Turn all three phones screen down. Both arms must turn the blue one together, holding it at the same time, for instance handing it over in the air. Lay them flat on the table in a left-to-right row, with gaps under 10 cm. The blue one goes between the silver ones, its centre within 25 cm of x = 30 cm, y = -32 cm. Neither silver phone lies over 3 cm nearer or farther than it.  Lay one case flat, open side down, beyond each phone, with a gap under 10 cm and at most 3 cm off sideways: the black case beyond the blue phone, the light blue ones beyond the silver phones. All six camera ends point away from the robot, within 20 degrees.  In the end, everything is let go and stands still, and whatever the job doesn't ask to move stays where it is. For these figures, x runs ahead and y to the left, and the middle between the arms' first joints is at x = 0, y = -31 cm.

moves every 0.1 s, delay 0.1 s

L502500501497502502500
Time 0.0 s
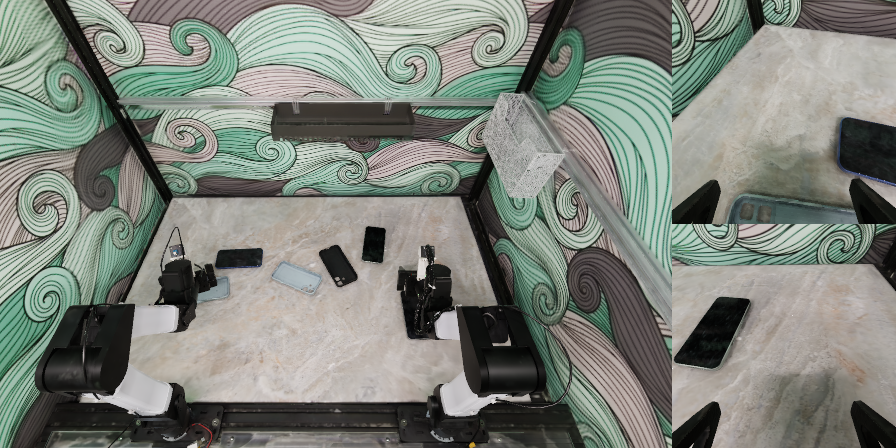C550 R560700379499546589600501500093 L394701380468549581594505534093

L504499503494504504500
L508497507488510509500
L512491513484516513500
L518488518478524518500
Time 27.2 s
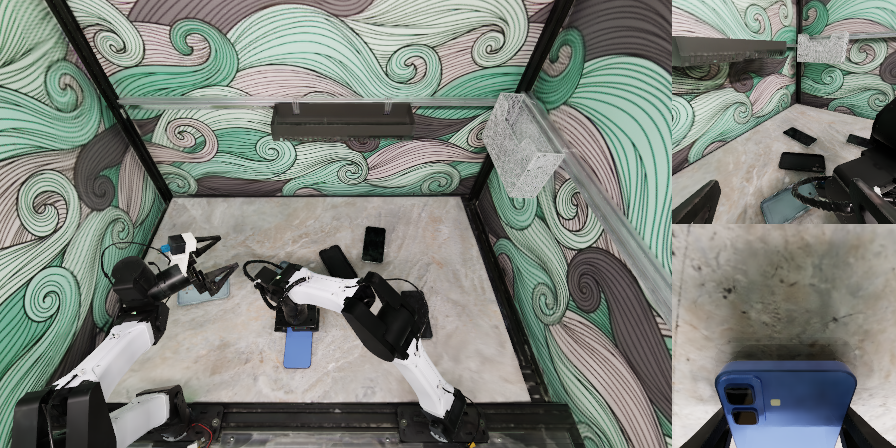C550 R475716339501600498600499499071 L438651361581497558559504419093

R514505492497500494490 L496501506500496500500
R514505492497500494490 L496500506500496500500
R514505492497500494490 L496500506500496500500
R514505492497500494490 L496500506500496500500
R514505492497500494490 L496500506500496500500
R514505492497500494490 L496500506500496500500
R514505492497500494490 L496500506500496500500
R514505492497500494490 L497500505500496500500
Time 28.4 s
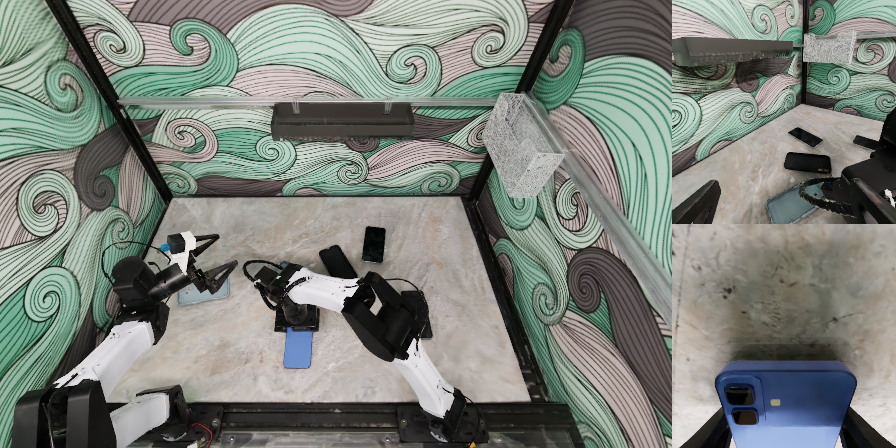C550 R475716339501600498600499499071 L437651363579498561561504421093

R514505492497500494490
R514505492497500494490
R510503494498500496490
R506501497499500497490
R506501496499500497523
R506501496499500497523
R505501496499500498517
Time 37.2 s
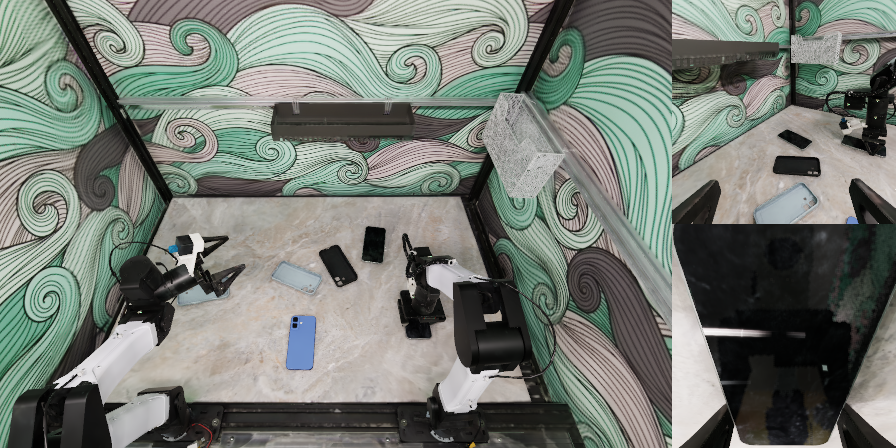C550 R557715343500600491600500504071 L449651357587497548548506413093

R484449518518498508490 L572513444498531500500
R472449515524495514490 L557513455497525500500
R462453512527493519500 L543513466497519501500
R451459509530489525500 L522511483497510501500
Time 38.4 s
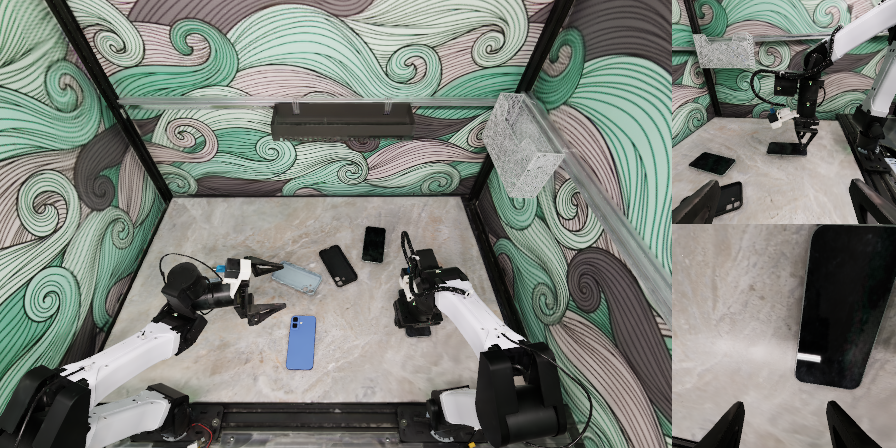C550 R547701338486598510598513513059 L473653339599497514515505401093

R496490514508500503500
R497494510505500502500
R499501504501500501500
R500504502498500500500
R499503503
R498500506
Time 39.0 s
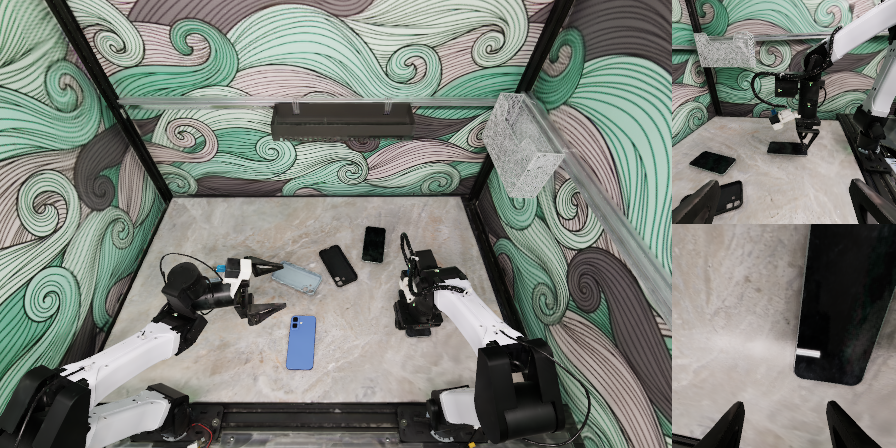C550 R548703336487599504599512512059 L473654339599498515515504401093

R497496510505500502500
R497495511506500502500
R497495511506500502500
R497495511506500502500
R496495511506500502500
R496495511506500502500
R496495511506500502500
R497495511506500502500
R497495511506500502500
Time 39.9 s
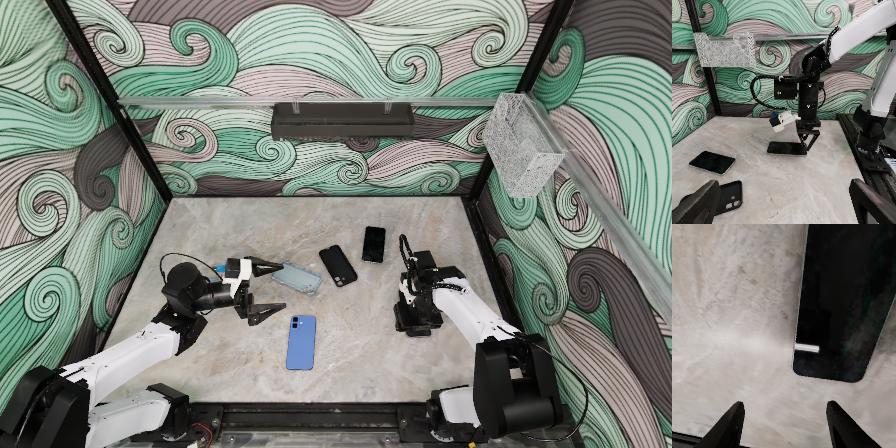C550 R548703336488599504599512512059 L473654339599498515515504401093

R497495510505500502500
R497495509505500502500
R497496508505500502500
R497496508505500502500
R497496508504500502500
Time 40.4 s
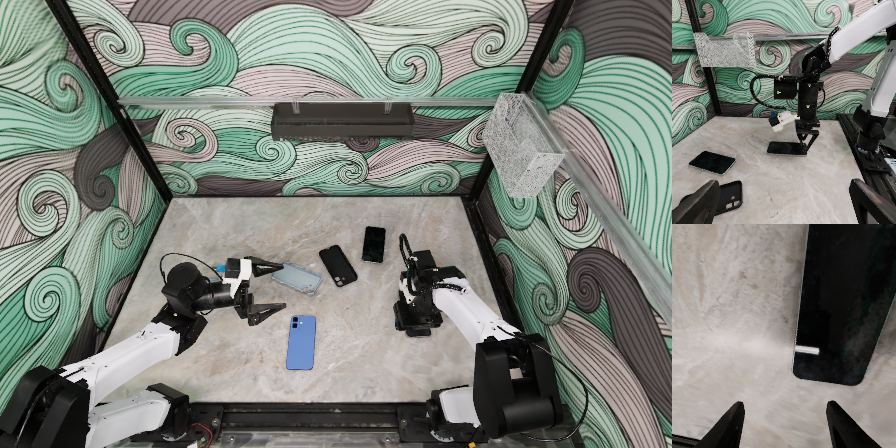C550 R548703336488599505599512513059 L473654339599498515515504401093

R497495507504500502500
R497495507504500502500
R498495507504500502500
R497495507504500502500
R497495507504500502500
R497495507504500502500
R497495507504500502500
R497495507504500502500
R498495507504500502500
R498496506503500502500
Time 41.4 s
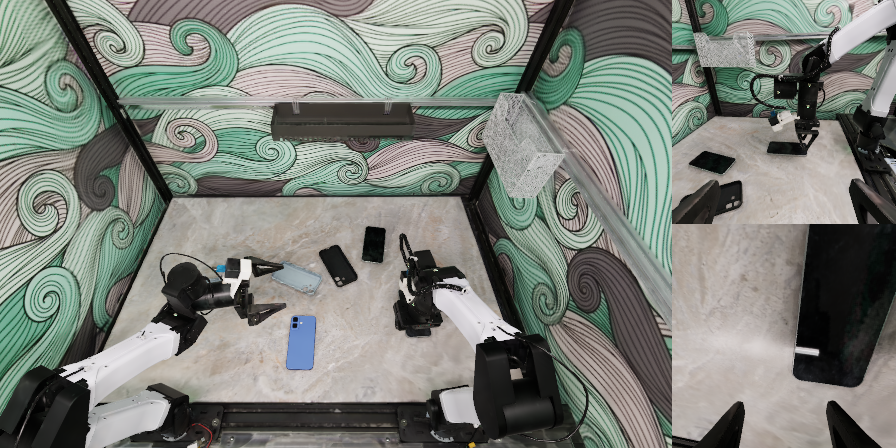C550 R548703337487599507599512513059 L473654339599498515515504401093

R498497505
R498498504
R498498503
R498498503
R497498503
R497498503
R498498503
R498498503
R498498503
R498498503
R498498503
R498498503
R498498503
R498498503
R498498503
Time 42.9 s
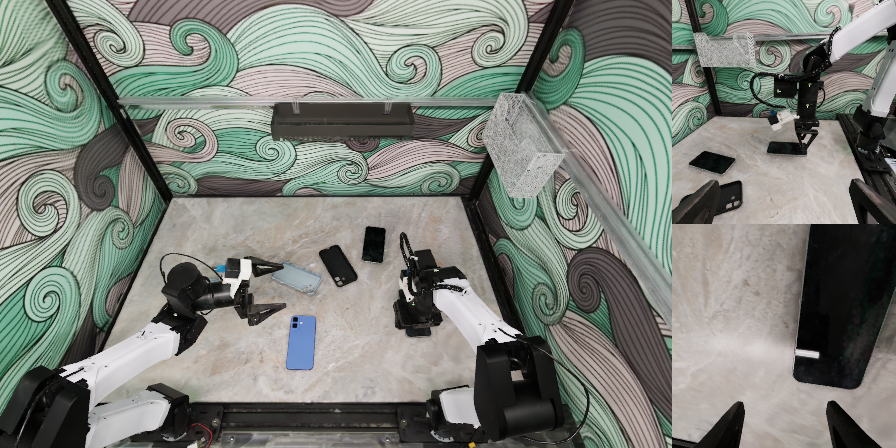C550 R547703337487599508598512513059 L473654339599498515515504401093

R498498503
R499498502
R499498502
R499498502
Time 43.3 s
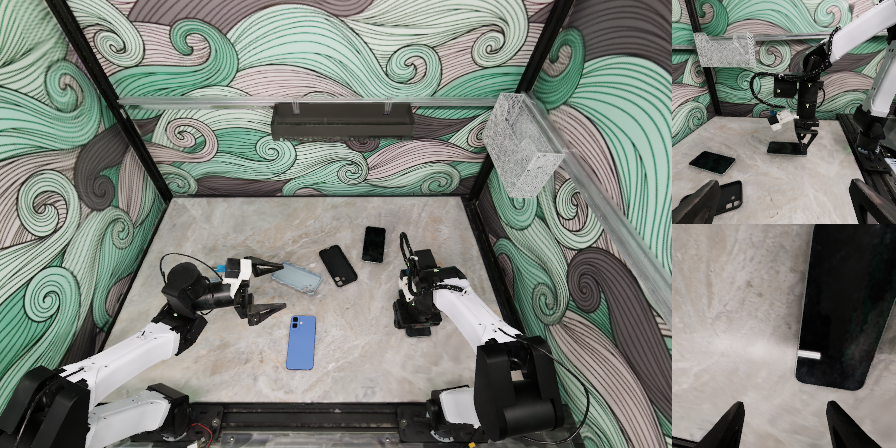C550 R547703338486599508598513513059 L473654339599498515515504401093

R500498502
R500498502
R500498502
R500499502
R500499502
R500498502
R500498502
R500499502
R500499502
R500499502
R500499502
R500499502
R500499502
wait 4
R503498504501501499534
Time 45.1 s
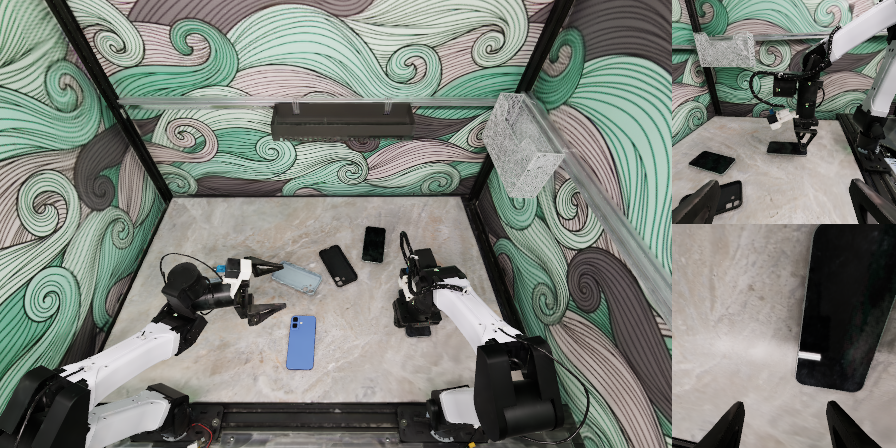C550 R547702338486599509598513513059 L473654339599498515515504401093

R506495508502502498534
R512493516504503495519
R517493521504505493500
R521499525505506491500
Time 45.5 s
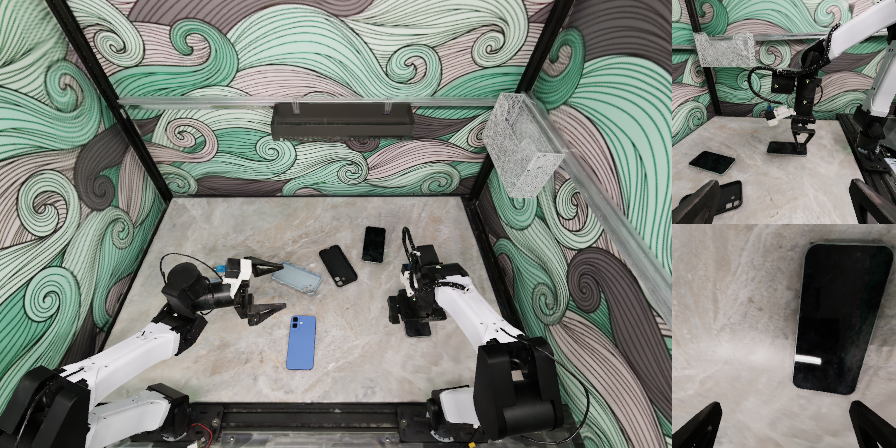C550 R548700342487598513599512511091 L473654339599498515515504401093

R524504527505506490500
R521508522505505490500
R518509519504504491500
R513506513503503493500
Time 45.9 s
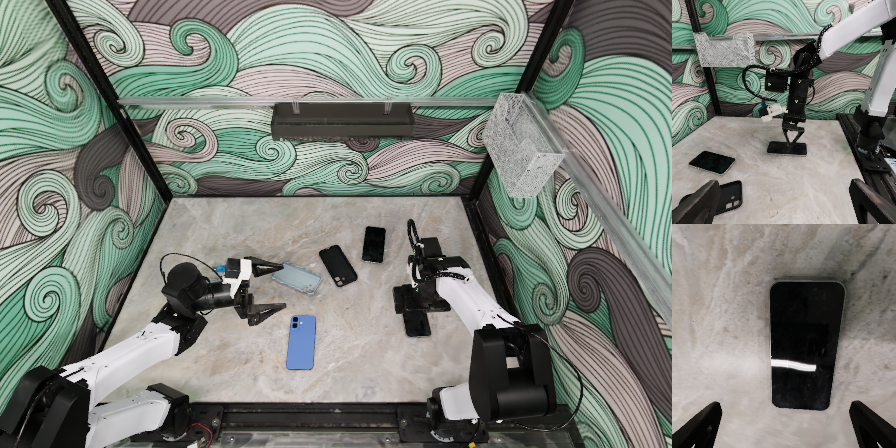C550 R553701349494598517600505507091 L473654339599498515515504401093

R510504508502502495500
R507502505502502496500
R506501504501501497500
R505501502501501497500
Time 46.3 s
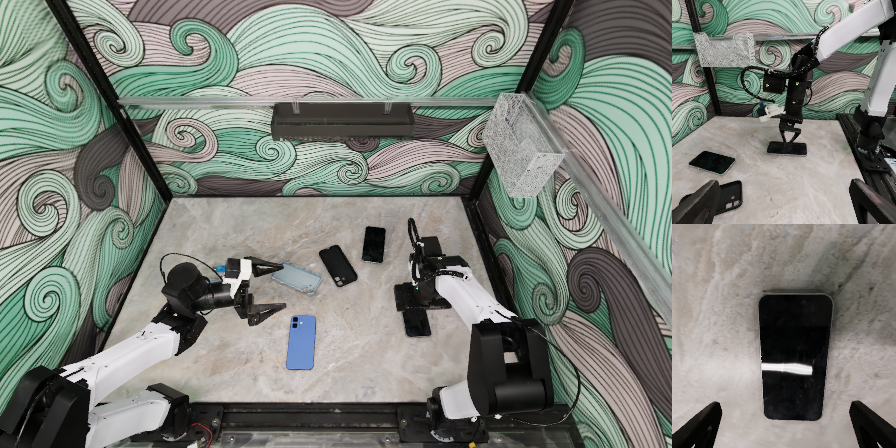C550 R554702351496598519600503506091 L473654339599498515515504401093

R505501502500501497500
R505501502500501497500
R505501501500501497500
R505502501500501497500
R505502500500501497500
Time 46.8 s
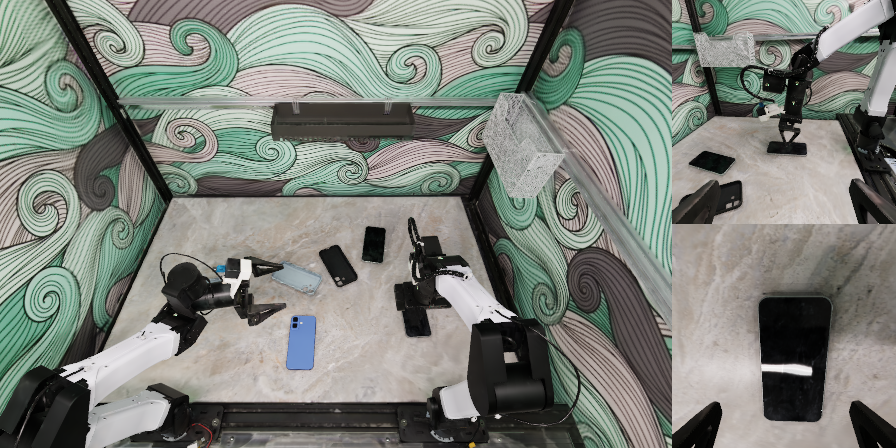C550 R555701351496598519600503506091 L473654339599498515515504401093

R505502501500501497500
R505502500500501497500
R505502500500501497500
R505502500500501497500
R505502500500501497500
R505502500500501497500
R504502500
R503502500
R502502500
R501502499
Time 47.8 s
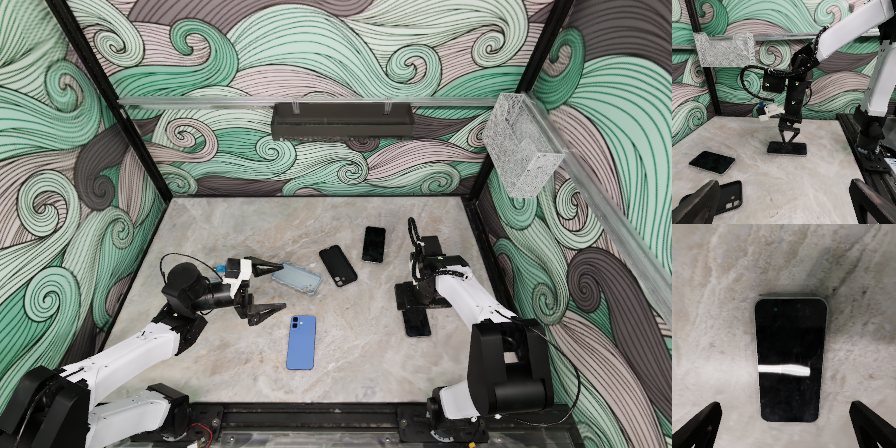C550 R555702351498598519600501505091 L473654339599498515515504401093

R501502499
R501502499
R501503499
R500502499
R501502499
R501505501498500500500
R501508504497500499500
R502512509495500499500
R502513513495500499500
R502515514494500499500
R502518511493500499500
